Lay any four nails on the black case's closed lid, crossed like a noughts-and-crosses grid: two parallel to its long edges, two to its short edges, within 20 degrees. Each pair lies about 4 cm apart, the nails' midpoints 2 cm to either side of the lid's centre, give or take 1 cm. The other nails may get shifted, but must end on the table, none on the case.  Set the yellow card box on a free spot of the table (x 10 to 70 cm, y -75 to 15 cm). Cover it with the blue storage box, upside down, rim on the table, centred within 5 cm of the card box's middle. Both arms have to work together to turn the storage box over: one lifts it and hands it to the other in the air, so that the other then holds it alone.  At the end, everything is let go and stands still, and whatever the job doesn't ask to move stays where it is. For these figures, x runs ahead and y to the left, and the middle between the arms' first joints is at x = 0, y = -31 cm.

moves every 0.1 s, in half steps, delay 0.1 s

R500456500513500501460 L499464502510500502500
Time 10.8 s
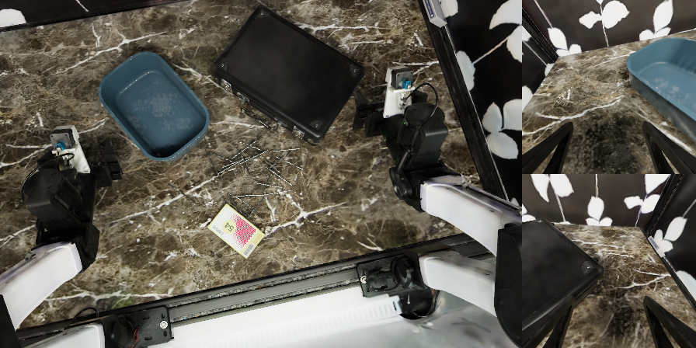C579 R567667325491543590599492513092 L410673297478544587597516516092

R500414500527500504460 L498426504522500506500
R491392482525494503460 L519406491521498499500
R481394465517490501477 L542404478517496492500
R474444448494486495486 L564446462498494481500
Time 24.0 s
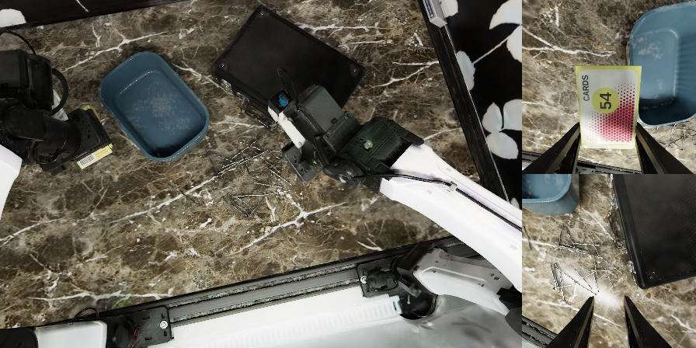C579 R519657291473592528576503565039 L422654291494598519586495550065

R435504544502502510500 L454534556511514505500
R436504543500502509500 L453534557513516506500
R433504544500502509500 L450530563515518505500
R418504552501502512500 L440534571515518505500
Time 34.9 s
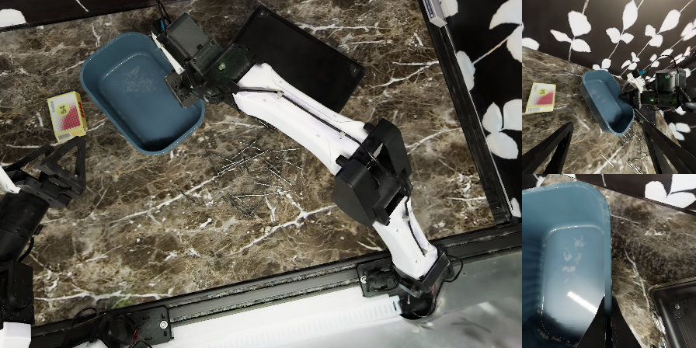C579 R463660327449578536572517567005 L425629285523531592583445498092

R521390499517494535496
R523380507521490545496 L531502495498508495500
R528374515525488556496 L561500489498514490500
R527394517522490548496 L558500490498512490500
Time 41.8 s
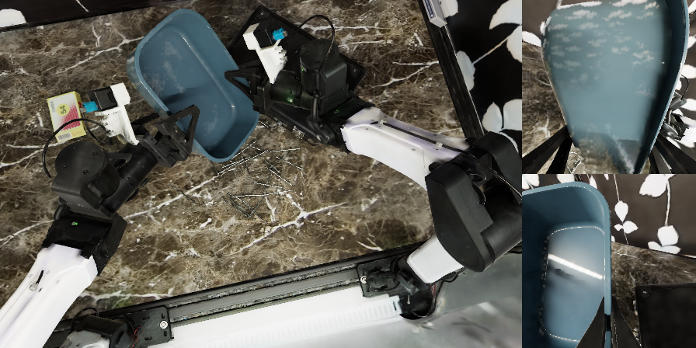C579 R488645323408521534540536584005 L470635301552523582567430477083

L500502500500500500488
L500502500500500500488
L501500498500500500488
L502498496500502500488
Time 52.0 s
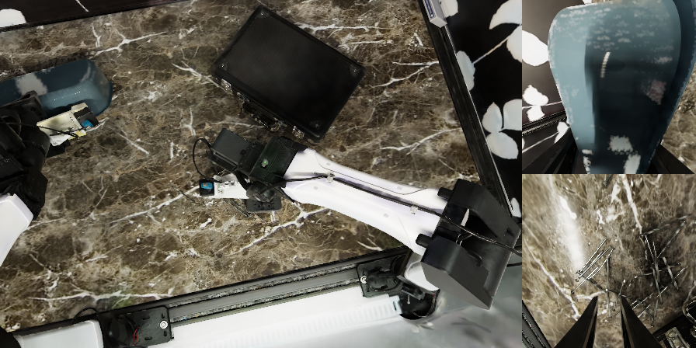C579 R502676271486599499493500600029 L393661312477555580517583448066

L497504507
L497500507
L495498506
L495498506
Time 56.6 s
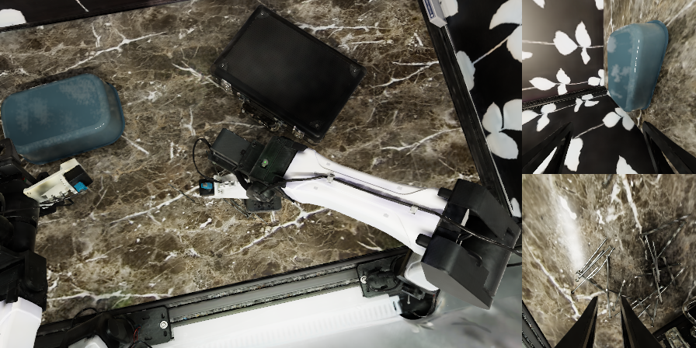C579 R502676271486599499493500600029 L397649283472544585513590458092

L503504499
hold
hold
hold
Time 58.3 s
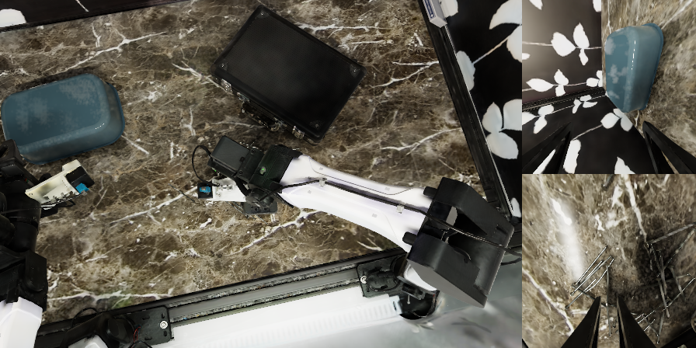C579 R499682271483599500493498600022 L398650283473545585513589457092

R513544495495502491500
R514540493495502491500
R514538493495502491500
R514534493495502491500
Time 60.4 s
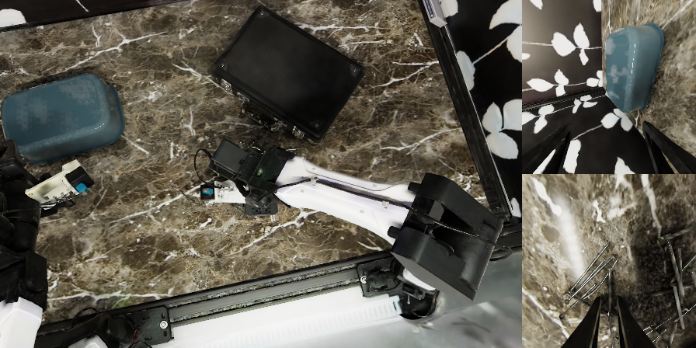C579 R500686270485599499493500600007 L398650283473545585513589457092

R504506500499500497493
R504506500
R504506500
R504506500
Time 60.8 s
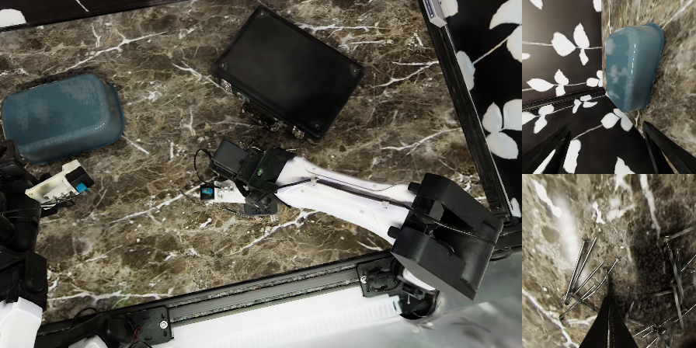C579 R500686270485599499493500600002 L398650283473545585513589457092

R504462500499504497499
R504418500499506497499
R507384519500512500499
R505356542503518504499
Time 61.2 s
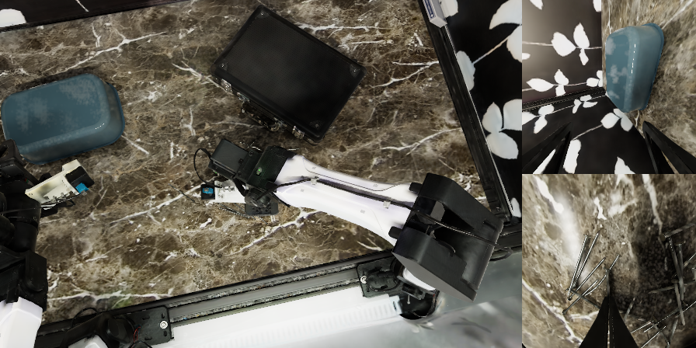C579 R501682270488599498495502600002 L398650283473545585513589457092

R516374565504524506499
R531404579503526504499
R540436579502526501499
R537448577500524500499
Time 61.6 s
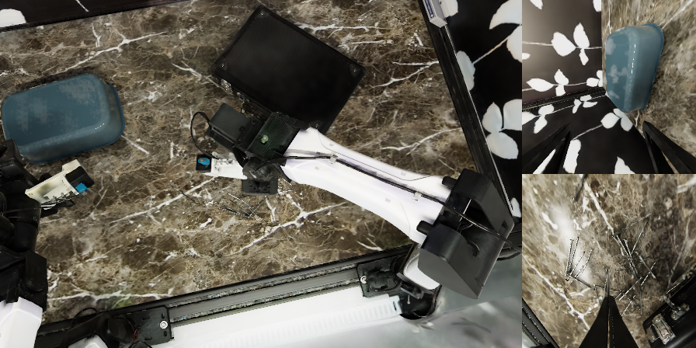C579 R503670282487599500508501600002 L398650283473545585513589457092

R526454581502522501499
R523462584502522501499
R525464583502522501499
R527464583501522503499
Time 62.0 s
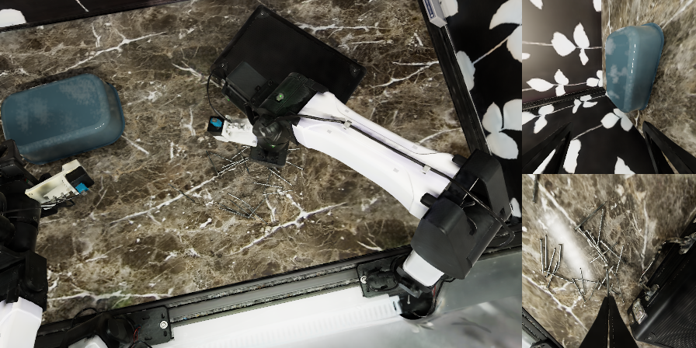C579 R507668295487599502522501598002 L398650283473545585513589457092

R525460583503522504499
R524460584503522504499
R525460583501522503499
R523462582501522503499
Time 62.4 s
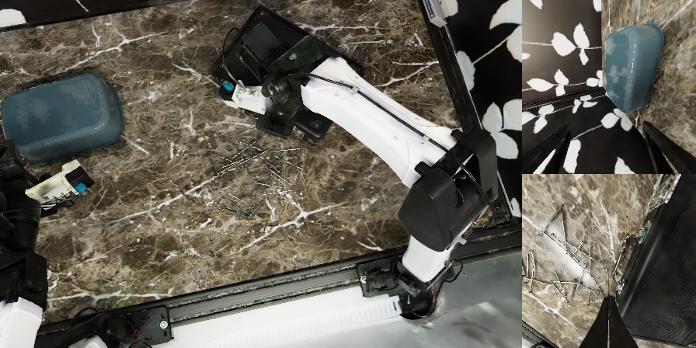C579 R511666309487599504534500594002 L398650283473545585513589457092

R526462581501522503499
R527464575501522503499
R525464565501520503499
R522464548500516500499
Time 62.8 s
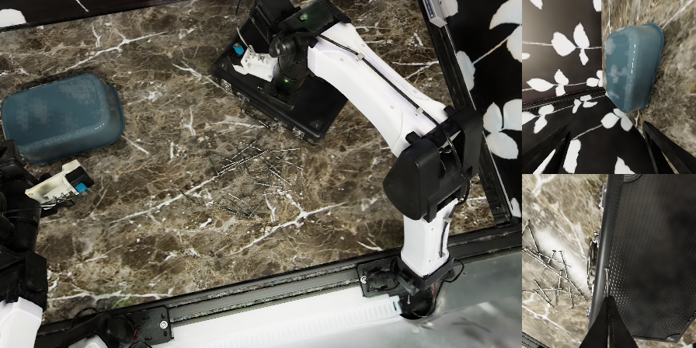C579 R515665323488599506544500590002 L398650283473545585513589457092

R516472536500514500499
R515478529500512500499
R515482525500512500499
R515482525502512501499
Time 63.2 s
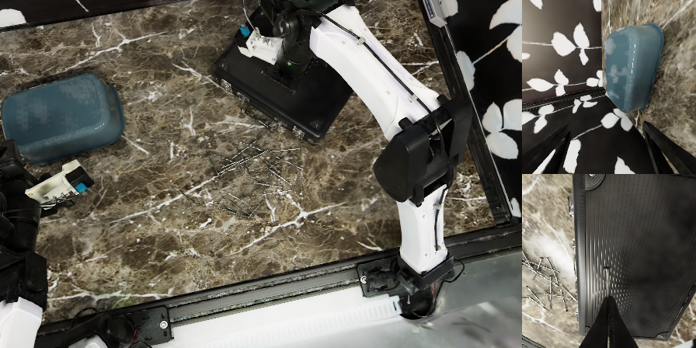C579 R516665329489599505550501587002 L398650283473545585513589457092

R513480524504510502499
R511476523504510502499
R509476524504508502499
R509476524504508502499
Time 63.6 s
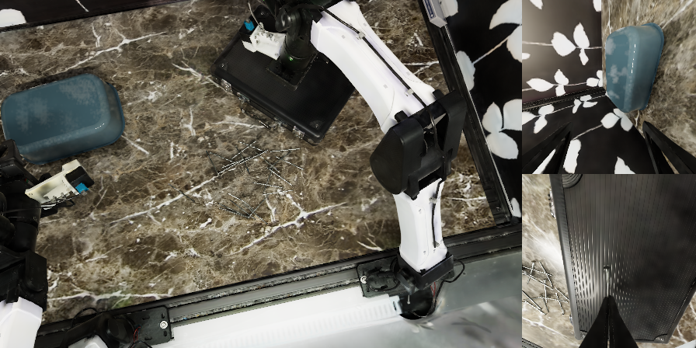C579 R517666332489599506553501585002 L398650283473545585513589457092

R511478519504508502499
R510476511504506502499
R507472508504504502499
R506472507
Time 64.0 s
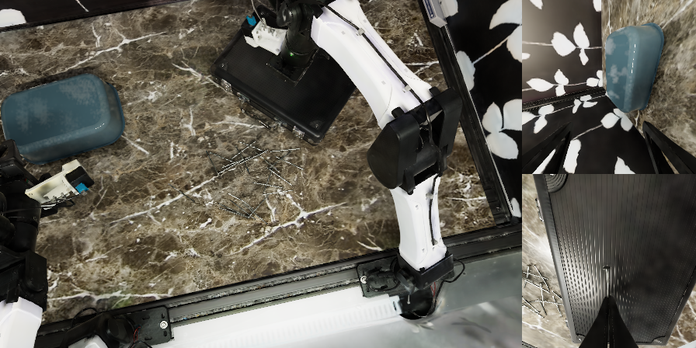C579 R518667333489599505555501583002 L398650283473545585513589457092

R506472507
R504472506
R504476506
R503484504
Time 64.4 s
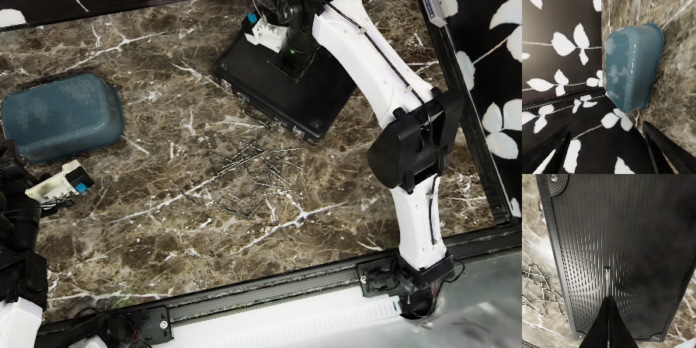C579 R518665334489599507556501583002 L398650283473545585513589457092

R502490501
R502492501
R500492500
R499494502
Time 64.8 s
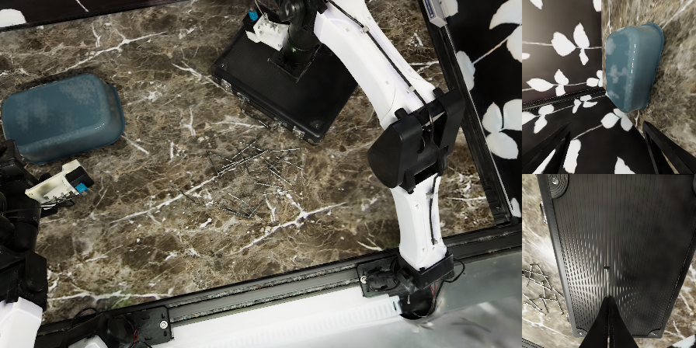C579 R518664334489599507556501583002 L398650283473545585513589457092

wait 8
R502504501
R506510501502502501499
R507520499
R504520500
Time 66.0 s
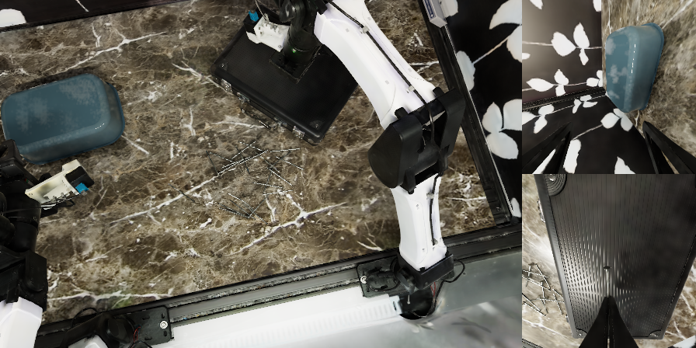C579 R520667333490599505556502583002 L398650283473545585513589457092

R497508505
R495504506505500504499
R496502505505500503499
R497506501
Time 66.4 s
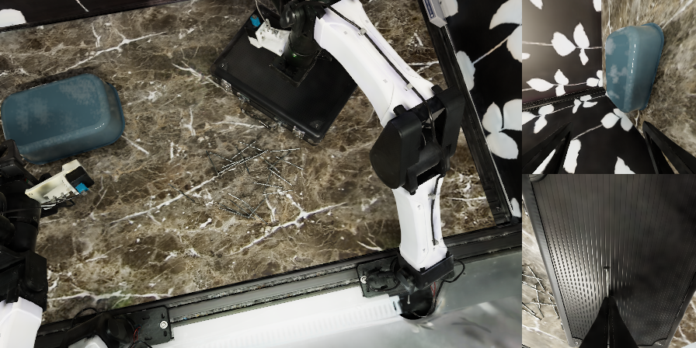C579 R519669334490599506557501582002 L398650283473545585513589457092

R500506500
R497502501
R497506501
R497506501
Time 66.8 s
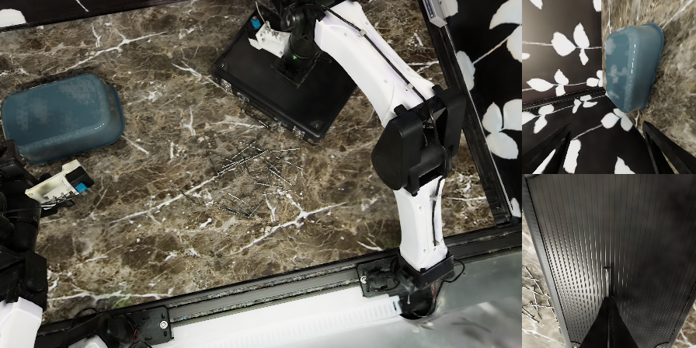C579 R520670334489599506557501582002 L398650283473545585513589457092

R498506499
R500506500
R498506499
R498506499
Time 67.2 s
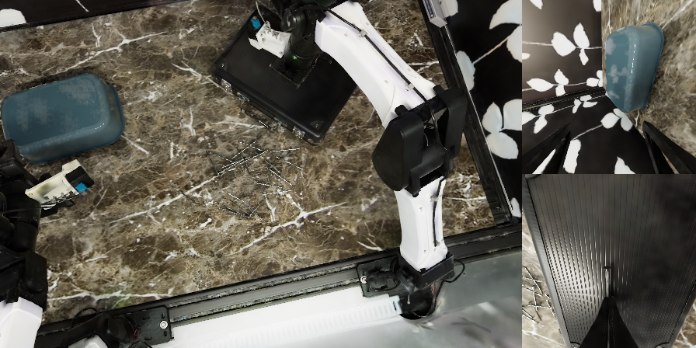C579 R520670334489599507557501582002 L398650283473545585513589457092

R498506499
R500506500
R498506499
R498506499
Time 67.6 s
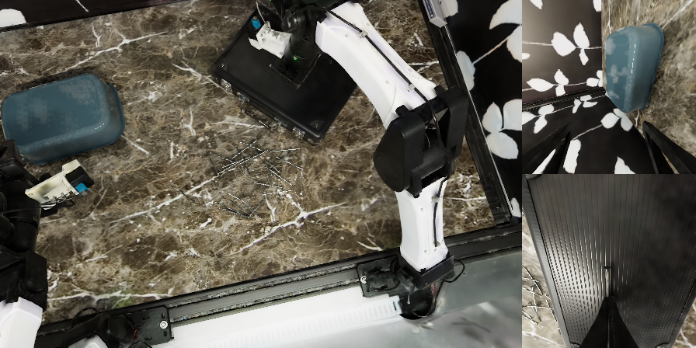C579 R520670334489599507557500582002 L398650283473545585513589457092

R500504500
R500504500
R500506500
R500504500
R500504500500500500514
R500504500500500500507
R498504499
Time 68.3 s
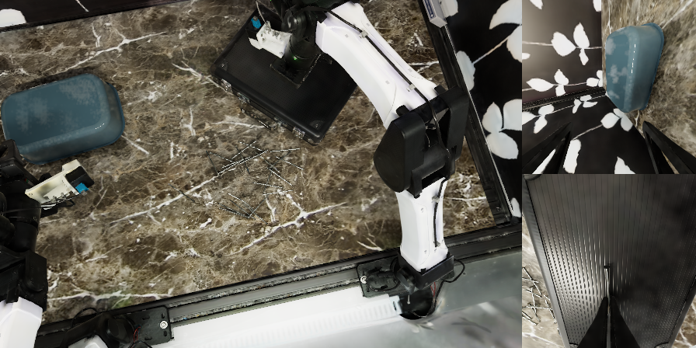C579 R520670335489599509557499582010 L398650283473545585513589457092

R500504496
R501504498
R503504499
R503504499
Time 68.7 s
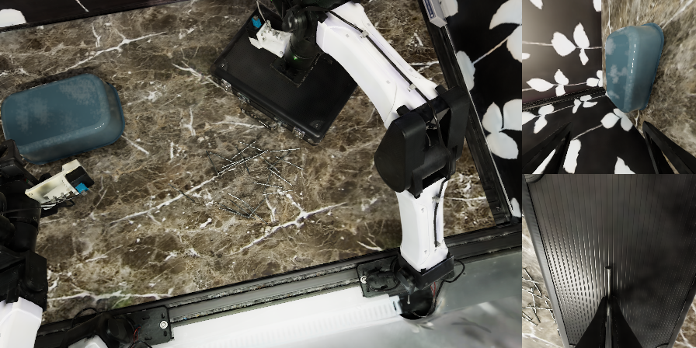C579 R519670334488599508557500582006 L398650283473545585513589457092

R501458498509500504500
R500410500517500510500
R502370492526498515500
R501336485534498521500
R496374456527492517500
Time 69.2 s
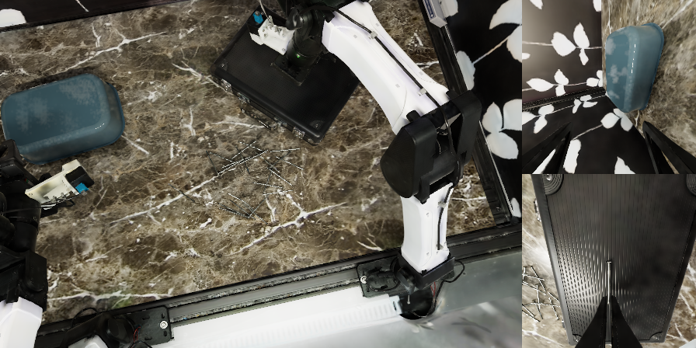C579 R520660333484598515557496582006 L398650283473545585513589457092

R492432437516486512500
R485488424506482505500
R475514422501478503500
R471510426505476504500
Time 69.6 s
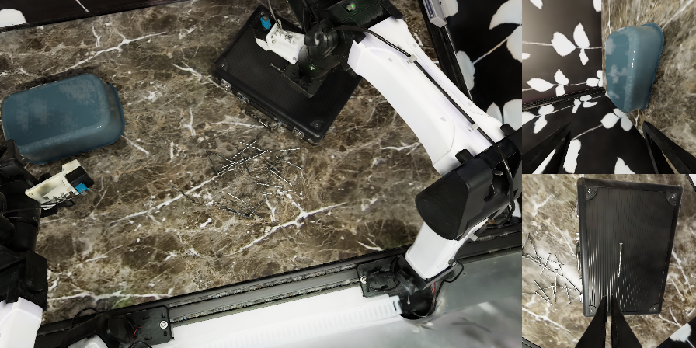C579 R521656321483597516553496585006 L398650283473545585513589457092

R471496431507476508500
R471490431508476511500
R472492429508476511500
R470498428506476512500
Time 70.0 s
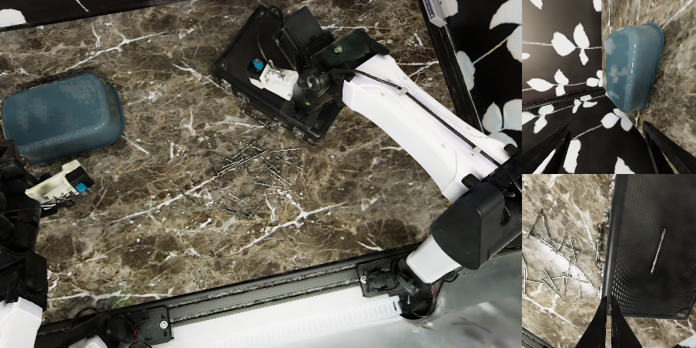C579 R520661308482598513544496590006 L398650283473545585513589457092

R469502426504476511500
R469502426504478511500
R469502426502478510500
R470502424502478510500
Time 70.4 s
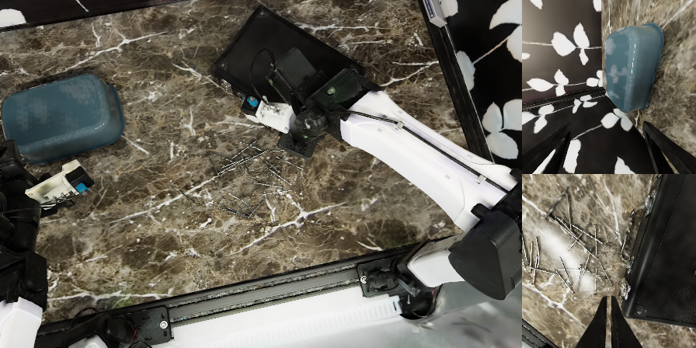C579 R519666294482598509534498594006 L398650283473545585513589457092

R470504428501480512500
R472504432501482512500
R475496450501486512500
R474496466501488512500
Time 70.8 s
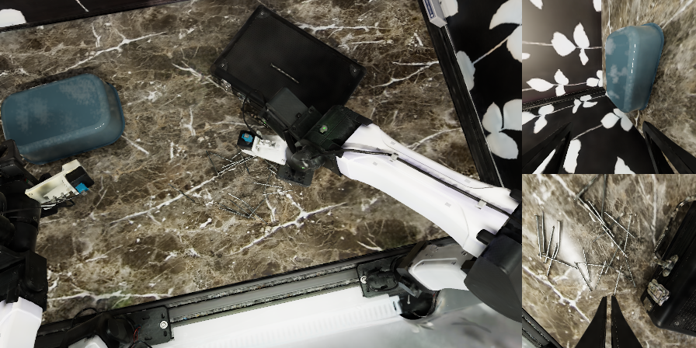C579 R517671282482598505525499597006 L398650283473545585513589457092

R476498475501492512500
R478504476501492512500
R480500477500492509500
R477494483501492512500
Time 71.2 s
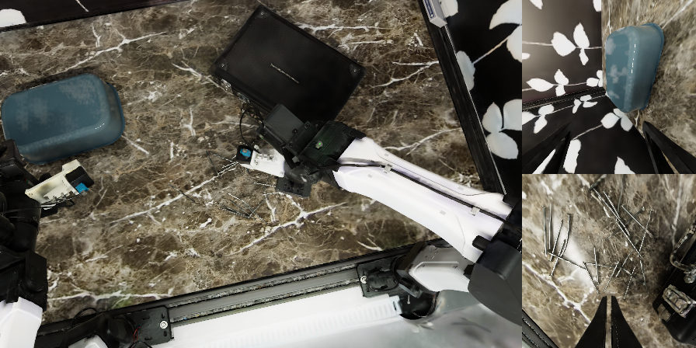C579 R517675279482598504521500598006 L398650283473545585513589457092

R478490485501494512500
R480492486501494512500
R481492484500494509500
R479490483502494510500
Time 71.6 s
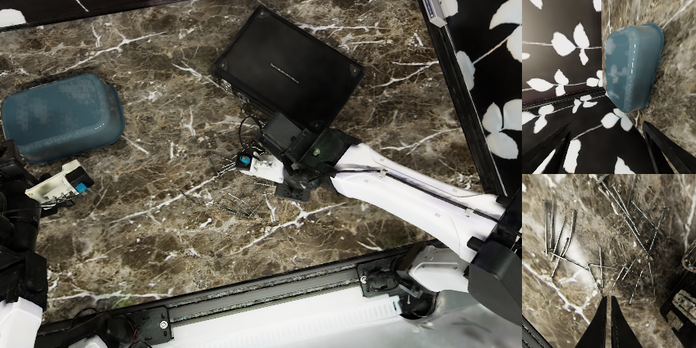C579 R516677277481598504520500598006 L398650283473545585513589457092

R480488486502494510500
R483486490500496509500
R482480496502498510500
R481478498502498510500
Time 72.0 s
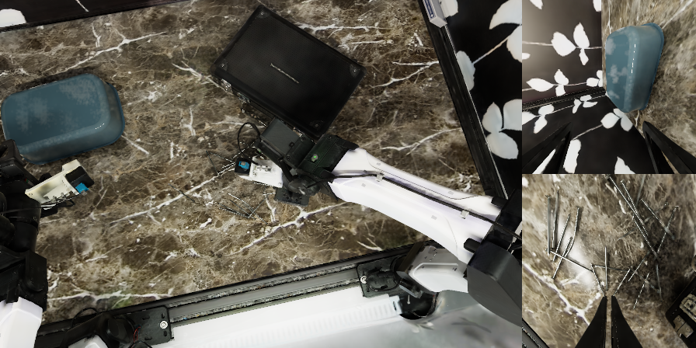C579 R516678276481598503518500598006 L398650283473545585513589457092

R484478497500498509500
R484478497500498509500
R486480498500498509500
R487484499501498507500
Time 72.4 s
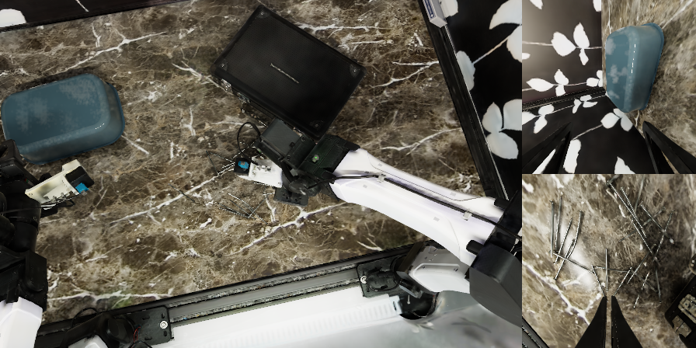C579 R515677275479598503518500598006 L398650283473545585513589457092

R491490500
R493494501
R496496505
R496496505
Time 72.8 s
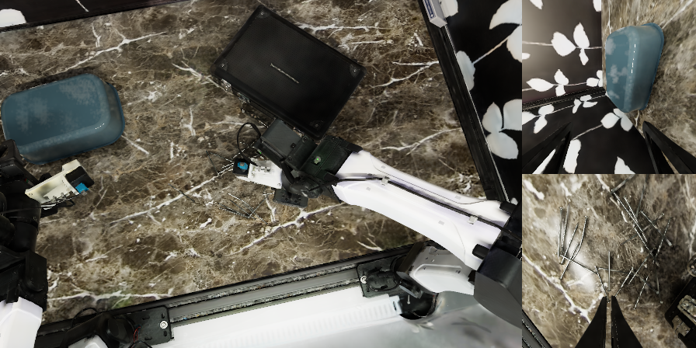C579 R514676275477597503517501598006 L398650283473545585513589457092

R496496503
R499498502
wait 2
R490516502500500500508
R481530502500500500508
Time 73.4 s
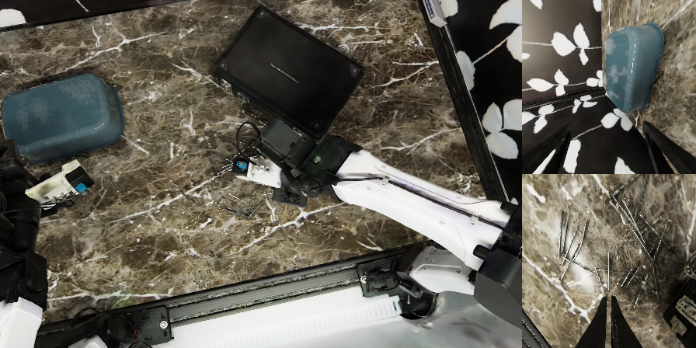C579 R514676275476597504517500598009 L398650283473545585513589457092

R479534501500500500505
R489546499
R498546499
R505544498498500495500
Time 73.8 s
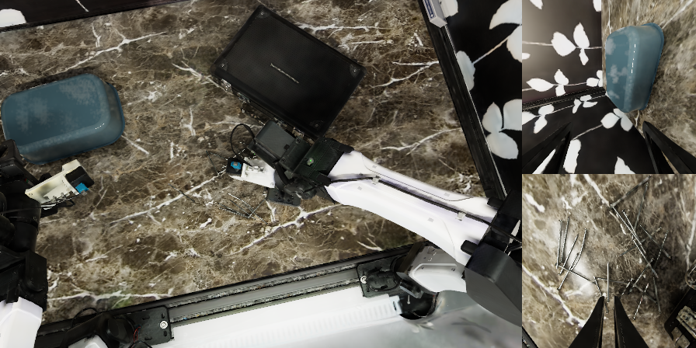C579 R510678276474596505517499599013 L398650283473545585513589457092

R510548494494500493500
R513548491495500491500
R513546491495500491500
R516544490495500491500
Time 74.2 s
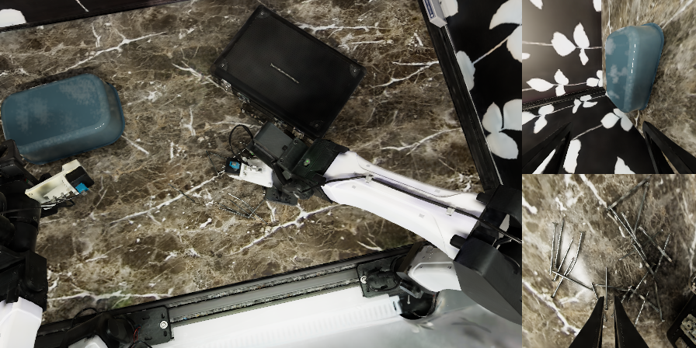C579 R509681277473596506517499599013 L398650283473545585513589457092

R515542492495500491500
R516542490495500491500
R516540490495500491500
R516540490495500491500
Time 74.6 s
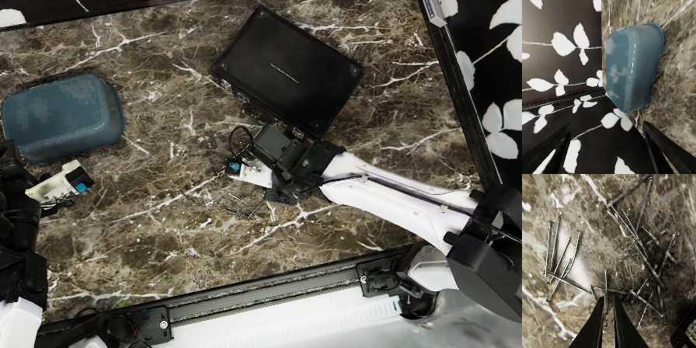C579 R509682277473596506517499599013 L398650283473545585513589457092

R516536490495500491500
R517536488495500491500
R519534489495500491500
R519532489494500490500
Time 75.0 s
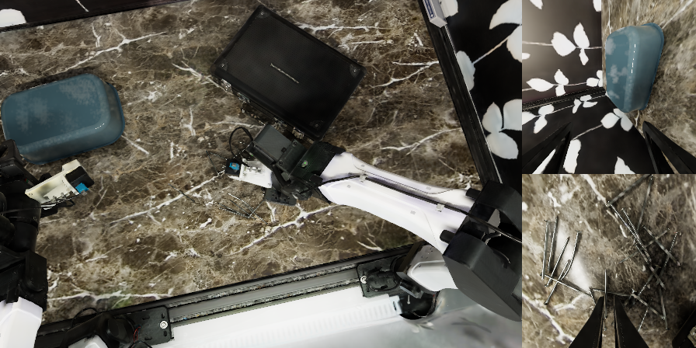C579 R509683277473596506517499599013 L398650283473545585513589457092

R519530489494500490500
R519530489494500490500
R516526490494500493500
R512516493
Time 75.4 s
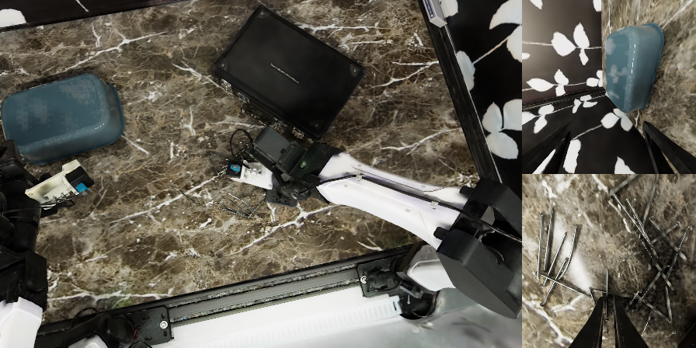C579 R510686276476597504517500599013 L398650283473545585513589457092

R505508498
R505508498
R505508498
R506508496
R506508496
R505508498
R505508498
R505508498
R505508498
R506508496
R505508498499500497486
R505508498499500497486
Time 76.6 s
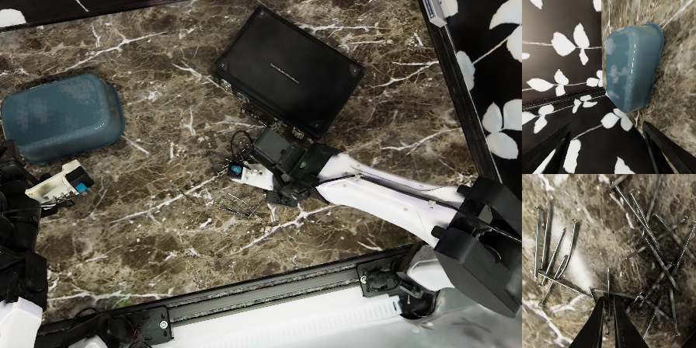C579 R510686276475597504517501599003 L398650283473545585513589457092

R507508499
R507508499
R507508499
R507508499
R507462499500502496499
R507418499500504496499
R509380519501508498499
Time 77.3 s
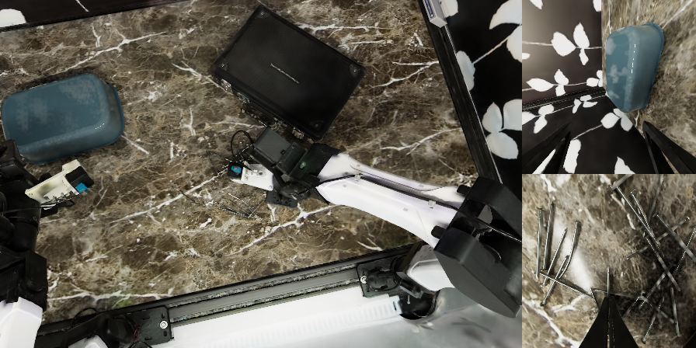C579 R511685275478598502517502598002 L398650283473545585513589457092

R508352544504512502499
R518380566504516502499
R534420573499518497499
R543454573496516494499
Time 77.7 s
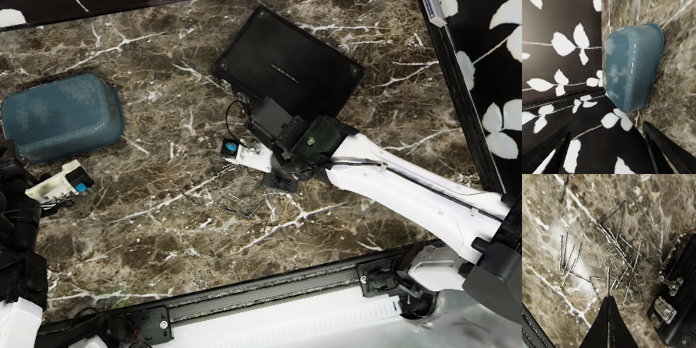C579 R510666285474596507525499597002 L398650283473545585513589457092

R536468574496512494499
R528472577497510496499
R522468579499510497499
R522468581498510499499
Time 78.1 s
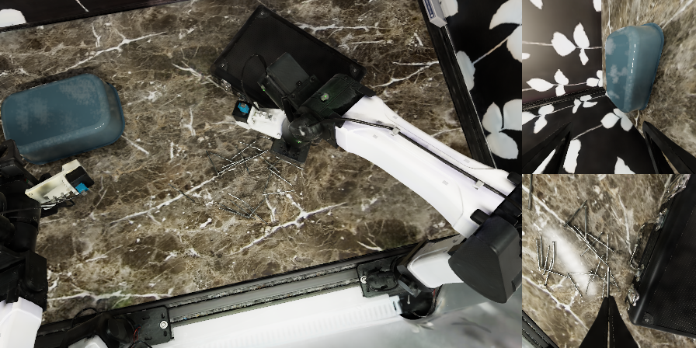C579 R515663298478597508534500594002 L398650283473545585514589457092

R521470583498510499499
R523474584498510499499
R523480582498512499499
R524482580497512501499
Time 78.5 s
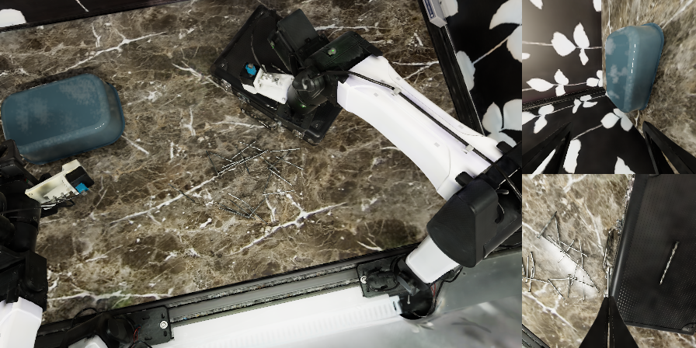C579 R517661313479597510541500591002 L398650283473545585514589457092

R524482580497512501499
R523484582497510501499
R522486579497510501499
R521490568497508501499
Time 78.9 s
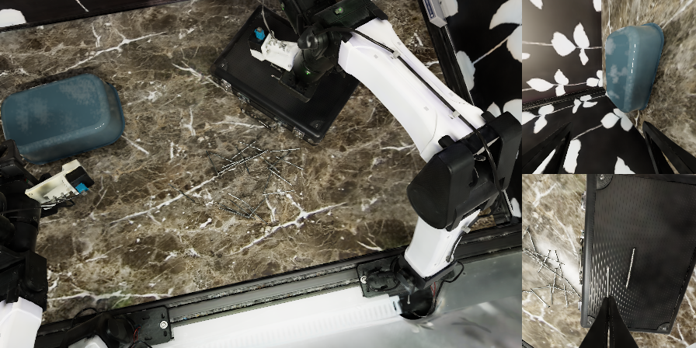C579 R520660328479597512549500587002 L398650283473545585514589457092

R519492549496506500499
R516496536496506498499
R515500529
R514502527497504501499
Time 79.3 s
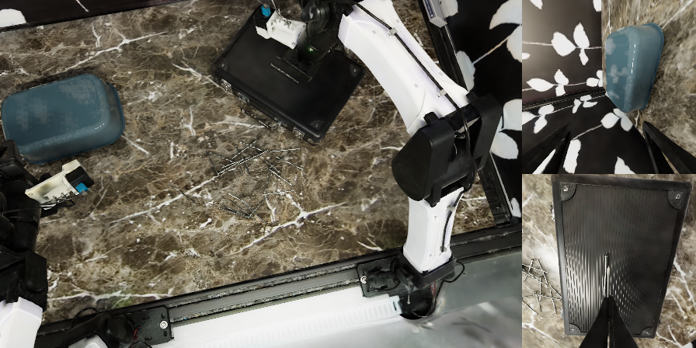C579 R522661336480597512552500585002 L398650283473545585513589457092

R515502525497504501499
R513498524499504502499
R509496519
R508496517499504502499
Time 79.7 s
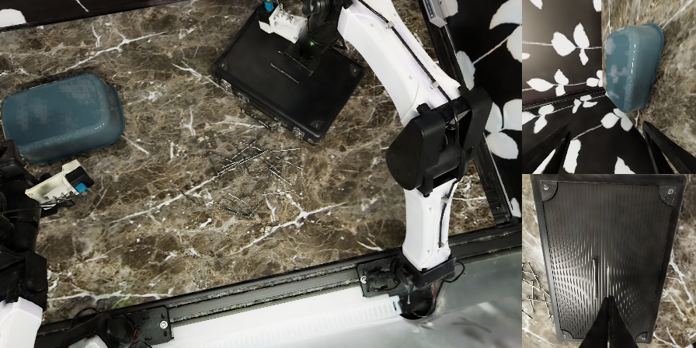C579 R523664339481597512554501584002 L398650283473545585513589457092

R507496519
R509496519499504502499
R508494515
R510492507
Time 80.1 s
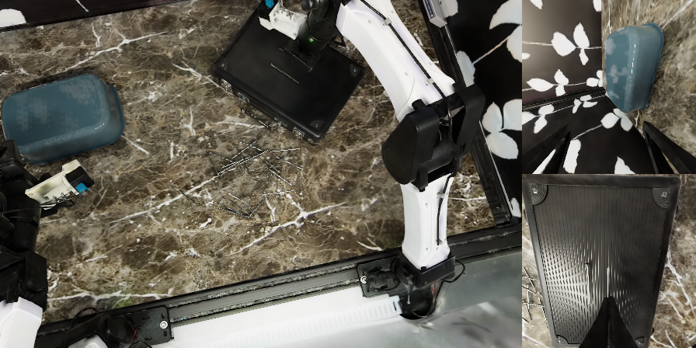C579 R523665342481597512555501583002 L398650283473545585514589457092

R507490503
R505488503
R505488503
R505488503
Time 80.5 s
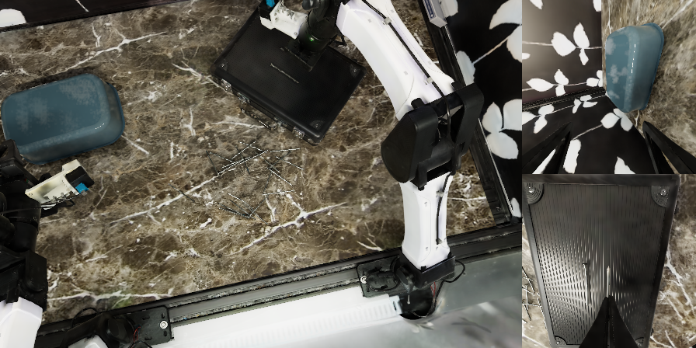C579 R524665342481597512555501583002 L398650283473545585514589457092

R505492503
R504496502
hold
hold
